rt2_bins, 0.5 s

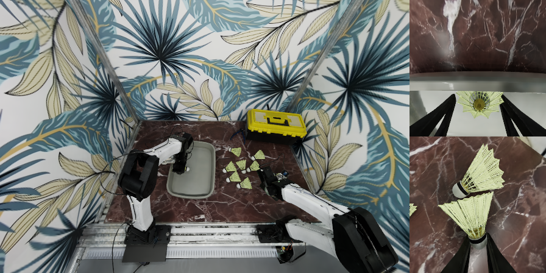R 206 -328 25, 32 -42 -85, -76 -65 4, 26. L 325 186 39, -1 10 -99, 100 -8 -2, 73. Camera -43 58 798, 62 -2 -78, -1 -100 2

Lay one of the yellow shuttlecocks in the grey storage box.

0 141 151 178 129 137 180 224 120 148 197 128 125 77 56
